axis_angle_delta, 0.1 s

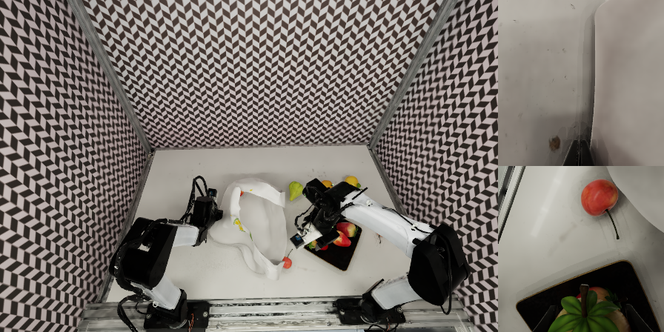R 192 -142 114, -16 17 -97, 86 50 -5, 48. L 358 211 24, 69 -16 -71, -21 -98 1, 2. Camera -108 65 889, 63 0 -77, -2 -100 -2

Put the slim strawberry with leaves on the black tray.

right position: -1.1 -4.3 -1.2; rotation: -0.78 0.50 0.37 2.7; gripper: 0.6
left position: 0.0 0.0 0.0; rotation: -0.12 -0.96 0.24 0.1; gripper: 0.0
